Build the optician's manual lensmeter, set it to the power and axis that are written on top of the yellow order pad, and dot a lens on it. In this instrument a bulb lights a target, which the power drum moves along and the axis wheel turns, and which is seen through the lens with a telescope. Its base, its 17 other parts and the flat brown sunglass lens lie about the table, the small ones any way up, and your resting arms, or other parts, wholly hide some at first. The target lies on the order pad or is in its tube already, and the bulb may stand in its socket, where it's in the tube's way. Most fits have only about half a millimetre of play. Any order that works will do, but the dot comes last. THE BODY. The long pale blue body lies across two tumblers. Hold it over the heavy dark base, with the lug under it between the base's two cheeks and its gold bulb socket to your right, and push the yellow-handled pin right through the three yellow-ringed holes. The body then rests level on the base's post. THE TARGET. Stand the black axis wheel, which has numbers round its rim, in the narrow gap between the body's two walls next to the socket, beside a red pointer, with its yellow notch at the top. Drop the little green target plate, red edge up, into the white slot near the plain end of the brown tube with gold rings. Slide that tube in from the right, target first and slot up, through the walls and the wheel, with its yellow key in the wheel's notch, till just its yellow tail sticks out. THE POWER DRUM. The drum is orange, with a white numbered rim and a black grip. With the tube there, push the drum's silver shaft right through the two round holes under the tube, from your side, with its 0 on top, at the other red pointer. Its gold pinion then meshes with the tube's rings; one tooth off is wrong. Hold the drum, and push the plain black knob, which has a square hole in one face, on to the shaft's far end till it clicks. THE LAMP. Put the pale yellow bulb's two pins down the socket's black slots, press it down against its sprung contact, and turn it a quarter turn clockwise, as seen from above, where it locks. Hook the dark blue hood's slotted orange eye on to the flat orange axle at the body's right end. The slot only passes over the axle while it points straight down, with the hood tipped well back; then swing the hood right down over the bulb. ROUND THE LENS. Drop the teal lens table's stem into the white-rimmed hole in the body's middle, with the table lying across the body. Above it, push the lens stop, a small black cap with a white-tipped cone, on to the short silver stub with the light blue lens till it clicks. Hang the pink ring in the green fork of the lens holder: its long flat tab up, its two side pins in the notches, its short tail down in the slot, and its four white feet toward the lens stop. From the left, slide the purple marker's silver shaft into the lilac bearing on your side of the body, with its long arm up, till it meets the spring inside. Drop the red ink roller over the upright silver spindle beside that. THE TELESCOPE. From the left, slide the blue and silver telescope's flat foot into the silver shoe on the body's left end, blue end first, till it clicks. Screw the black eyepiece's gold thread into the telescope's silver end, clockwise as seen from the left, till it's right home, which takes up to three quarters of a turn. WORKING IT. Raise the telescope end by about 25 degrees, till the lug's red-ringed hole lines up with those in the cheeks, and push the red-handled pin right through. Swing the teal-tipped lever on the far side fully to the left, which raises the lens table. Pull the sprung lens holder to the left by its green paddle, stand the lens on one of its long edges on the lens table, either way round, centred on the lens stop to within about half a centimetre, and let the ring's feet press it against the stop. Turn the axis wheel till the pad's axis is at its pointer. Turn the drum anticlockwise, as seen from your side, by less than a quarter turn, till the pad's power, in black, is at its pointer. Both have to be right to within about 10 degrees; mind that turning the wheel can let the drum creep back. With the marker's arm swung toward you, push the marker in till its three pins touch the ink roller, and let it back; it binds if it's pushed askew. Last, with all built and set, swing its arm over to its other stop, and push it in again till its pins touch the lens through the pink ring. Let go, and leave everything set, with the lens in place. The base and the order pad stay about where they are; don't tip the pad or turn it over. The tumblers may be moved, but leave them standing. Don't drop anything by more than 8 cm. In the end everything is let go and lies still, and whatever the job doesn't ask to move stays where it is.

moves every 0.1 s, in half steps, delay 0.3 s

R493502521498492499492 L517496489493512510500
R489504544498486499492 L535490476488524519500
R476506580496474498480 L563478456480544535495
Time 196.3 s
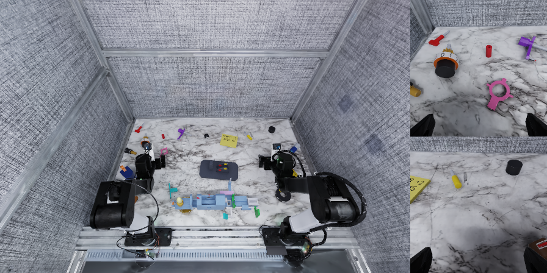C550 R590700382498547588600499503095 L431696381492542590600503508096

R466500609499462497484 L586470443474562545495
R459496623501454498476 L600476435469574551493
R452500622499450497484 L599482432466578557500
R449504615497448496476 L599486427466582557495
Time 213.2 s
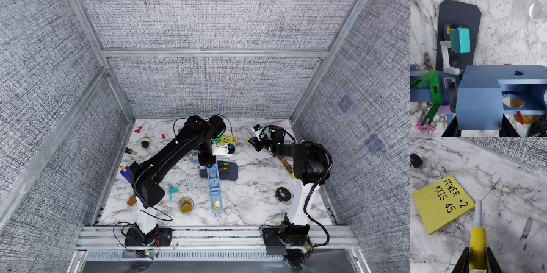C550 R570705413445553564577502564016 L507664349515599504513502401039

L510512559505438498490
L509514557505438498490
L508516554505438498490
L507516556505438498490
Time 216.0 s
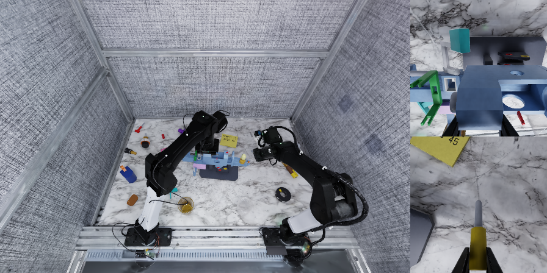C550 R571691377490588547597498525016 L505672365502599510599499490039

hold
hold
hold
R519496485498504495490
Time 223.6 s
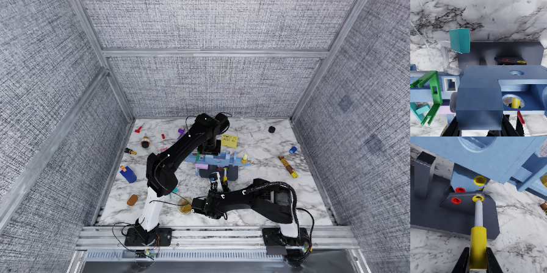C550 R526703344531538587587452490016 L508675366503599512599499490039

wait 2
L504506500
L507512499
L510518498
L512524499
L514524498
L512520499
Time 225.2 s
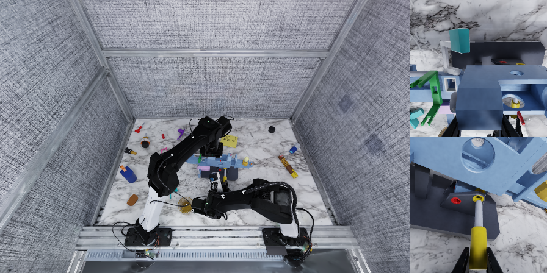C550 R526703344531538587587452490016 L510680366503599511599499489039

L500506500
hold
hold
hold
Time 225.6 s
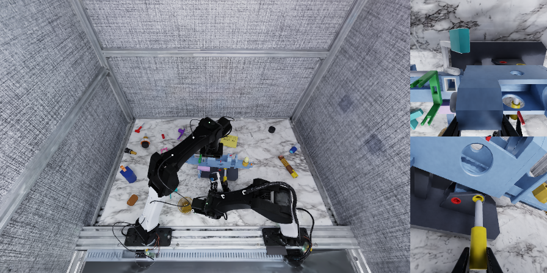C550 R526703344531538587587452490016 L510681366502599511599499490039

L500500500
L503500499501500503490
hold
hold
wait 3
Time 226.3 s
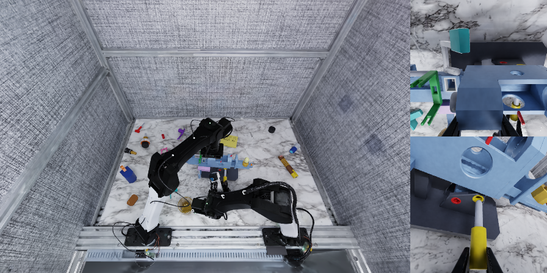C550 R526703344531538587587452490016 L511681366502599512599500490039

hold
R501502503499500497490
R502502505499500493490
R502502505499500493490
R502500505499500493490
R503498506
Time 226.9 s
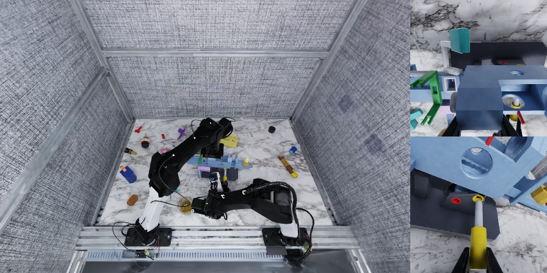C550 R526703344531538587587452490016 L511681366501599512599500490039

R505498507
R504498509
R505498512
R506498514
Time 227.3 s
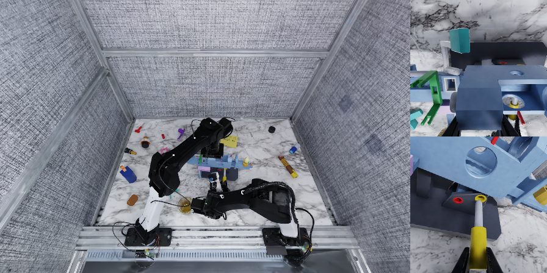C550 R526703344531538587587451490016 L511681366501599512599500490039

R507498517
R508498515
R508496511
R511496510
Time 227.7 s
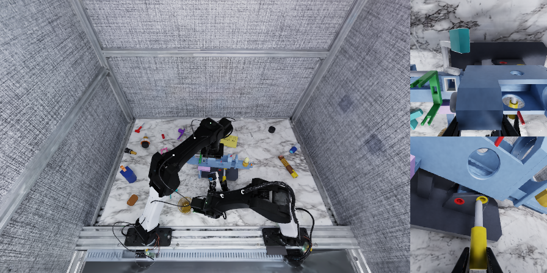C550 R525703345531538587586450491016 L511681366501599512599500490039

R511496510
R511496510
R509496509
R509496509
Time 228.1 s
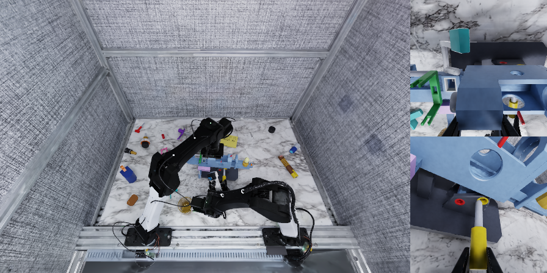C550 R525703345531538587585449492016 L511681366501599512599500490039

R509496509
R509494509
R508494506
R508492506
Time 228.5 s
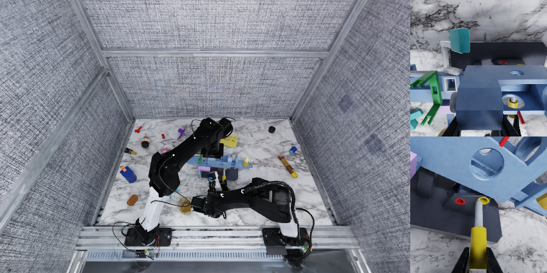C550 R525704345531538587585448492016 L511681366501599512599500490039

R509492505
R507492504
R507492504
R504492505
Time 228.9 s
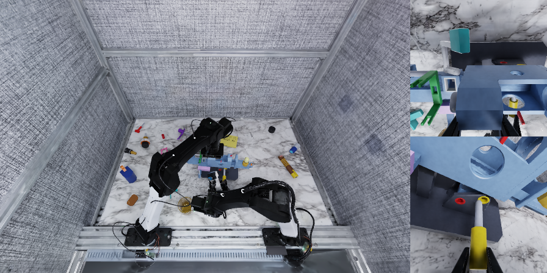C550 R525704346531538587585448492016 L511681366501599512599500490039

R503492504
R504492502
R504492502
R504492502
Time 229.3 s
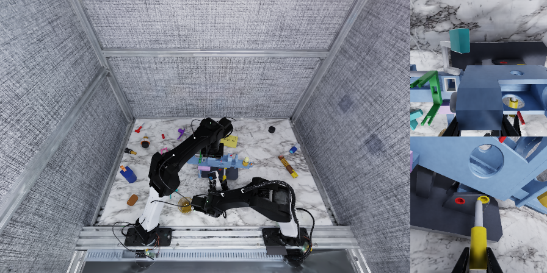C550 R526704346531538587586449492016 L511681366501599512600500490039

R501494503
R501494503
R501494503
R501494503
R499494502
R499494502
R501494503
R501494503
R499494502
R500494496
R501494489
R501496485
R499496481503498499490
R495498484
R490500484
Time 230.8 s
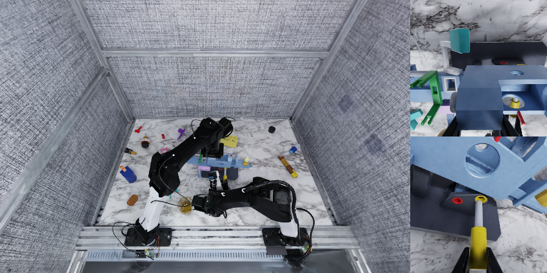C550 R527704346532538587585449491016 L511681366501599512600500491039

R489500483
R488500485500494500490
R488500485500494500490
R488500485498494499490
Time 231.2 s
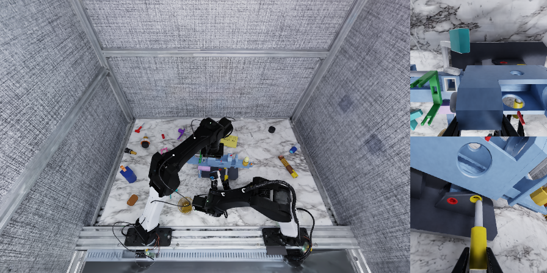C550 R528703346533537587585449489016 L511681366501599512600500491039

R490502486
R490502488
R492502489
R497502494
R499502497
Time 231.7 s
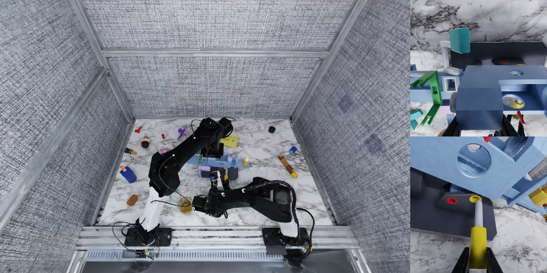C550 R528703345533537587585448490016 L511681366501599512600500491039

R498502499
hold
R500502504500498500490
R503504508502496501490
R503504508
R499502506
R494500508
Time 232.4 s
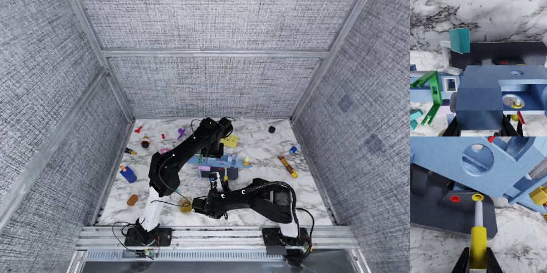C550 R527703344532537588585448491016 L511681366501599512600500491039

R495500509
R496500512
R500500513
R502498517
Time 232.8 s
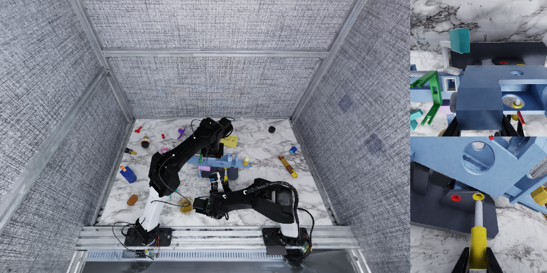C550 R527703344530537588586449492016 L511681366501599512600500490039

R503498520
R501498516
R500498513
R500500509
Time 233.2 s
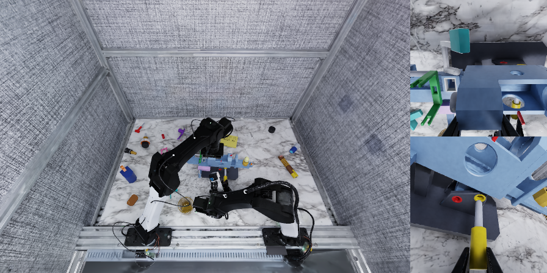C550 R527703345530537588585448493016 L511681366501599512600500490039

R501500507
R501500507
R501500507
R501500507
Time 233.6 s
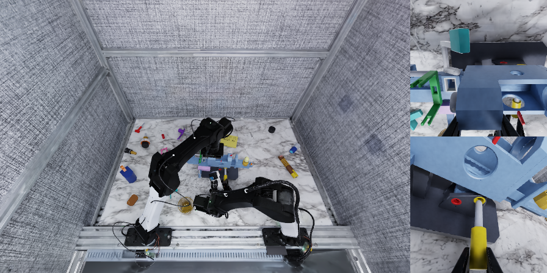C550 R527703346530537588585448493016 L511681366501599512600500490039

R502500505
hold
hold
hold
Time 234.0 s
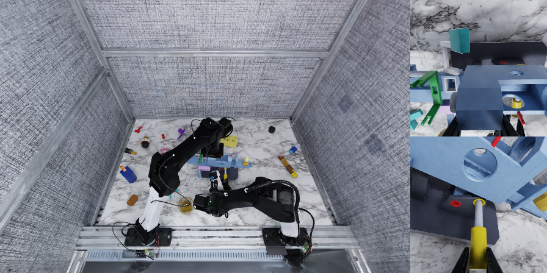C550 R527703347530536588585448492016 L511681366501599512600500490039

hold
R501502507
R502502514497502501490
R501502516
R501502516
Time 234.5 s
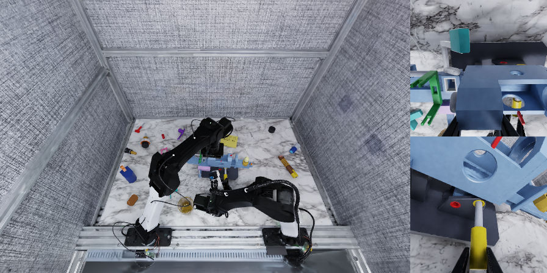C550 R527703347530536589585448492016 L511681366501599512600500490039

R502502514495502502490
R502502514
R502502514
R503504515
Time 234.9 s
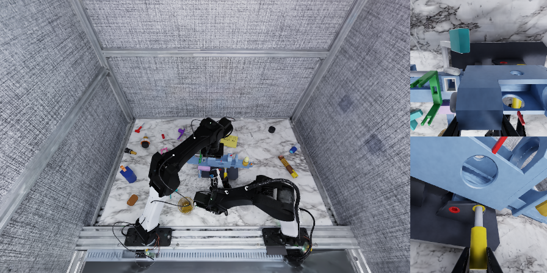C550 R527703350530535588585448492016 L511681366501599512600500490039

R503504511
R502504505
R502504501
R503504499
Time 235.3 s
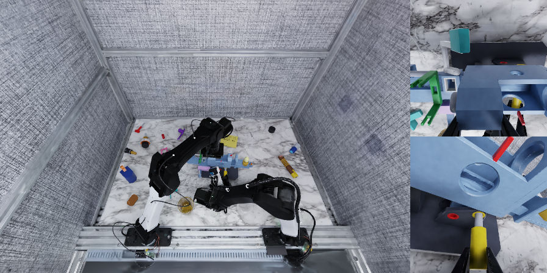C550 R527703352531536588585448491016 L511681366501599512600500490039

R501504498
R501504498
R501504498
R501504498
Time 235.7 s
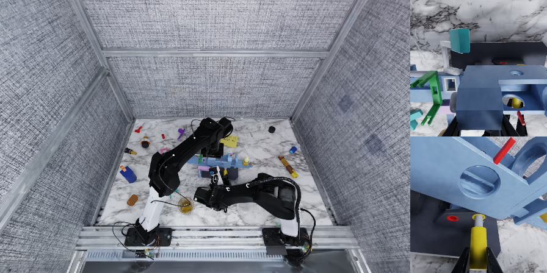C550 R527703353531536588585448491016 L511681366501599512600500490039

R501504498
R501504498
R501504498
R501504498
R500504500
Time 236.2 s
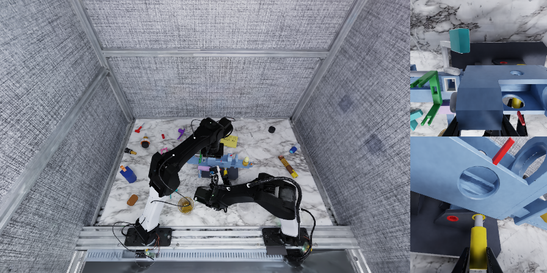C550 R527703353531537588586449492016 L511681366501599512600500490039

R501504507496502500490
R502504513495502502490
R502504514495502502490
R503504515
R502506517495502497490
R504506518495502497490
R504506522
R505506521
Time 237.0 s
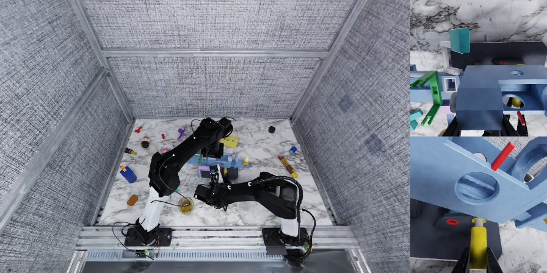C550 R527703354531538587586450492016 L511681366501599512600500490039

R503506515
R503506511
R504506509
R503506506
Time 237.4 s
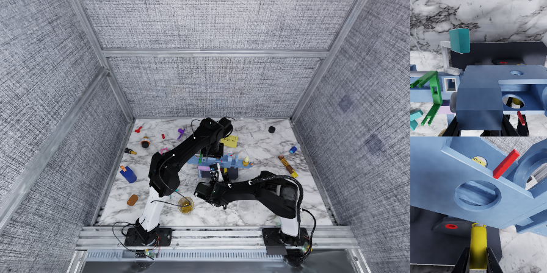C550 R528702356531539587586450492016 L511681366501599512600500490039

R503506506
R503506506
R503506506
R503506504
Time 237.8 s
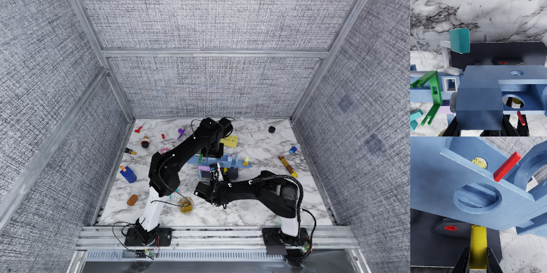C550 R528702356531539587586449492016 L511681366501599512600500490039

R503506504
R503506504
R503506504
R503506504
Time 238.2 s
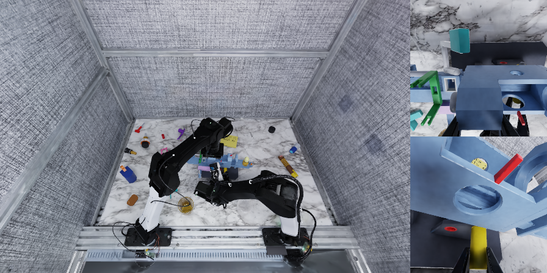C550 R528702356531540586586449492016 L511681366501599512600500490039

R503506504
R503506504
R503506504
R503506504
R499504497501500498490 L500500500500500500515
R496502491 L500500500500500500516
R496502491501500498516 L500500500501498498513
R497502494503500499516 L503500508504494497500
R495502493503498499512 L502502510504492497500
R485500490505496503500 L503506511503492499500
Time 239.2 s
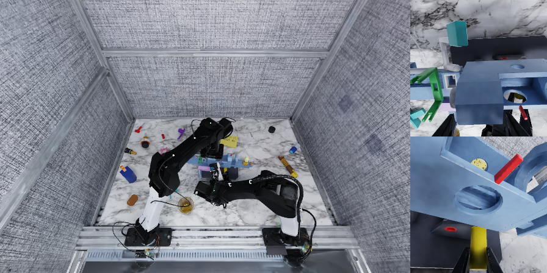C550 R528702356531540586586449492018 L510681365501599510599501487053

R481500488505496503500 L502506510503492499500
R483500489506496501500 L502506510501494498500
R487500491506496501500 L499488506
R488496494506496501500 L498472499
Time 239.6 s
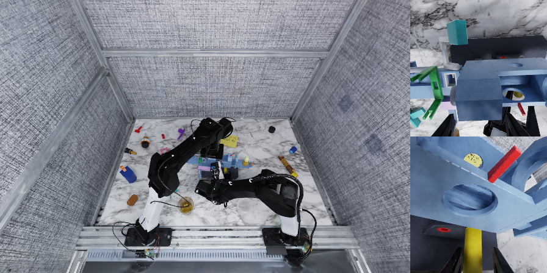C550 R530703357534541585585448492031 L511680365501599511599500487054

R487488486505498503500 L481466497503498499500
R490484481 L463472494504498497500
R491482477 L427486489505496496500
R493480478 L404480493512496490500
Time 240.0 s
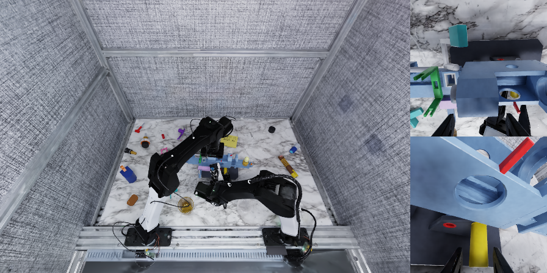C550 R528704356532541585585448493031 L511678366503599513599498489054

R499482481 L392472500519498485500
R500484482503502495500 L393470505527500483500
R501470471497506496500 L394474508531502484500
R504458462492510498500 L393480510532504487500
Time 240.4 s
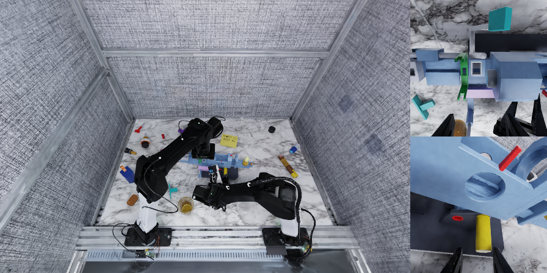C550 R526702352530541586587450493031 L498676362503599514600498494054

R530438482472522506500 L394480512532504490500
R565430505452534511500 L392480512534504495500
R583428518442538517500 L392478512535506498500
R586422520441536523500 L391478511535506502500
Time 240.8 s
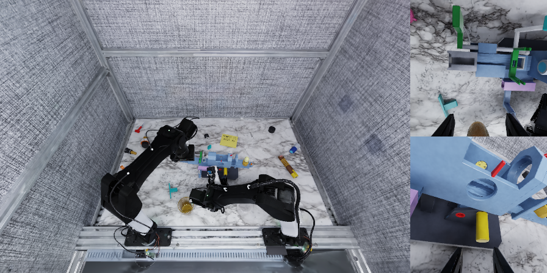C550 R523698348531542585587452492031 L477673360508596526600492499054

R573432507442524524500 L390476512537508508500
R562444498442516524500 L388478511536508510500
R556450497446510526500 L388476511536508514500
R553446498450508530500 L385476512535508519500
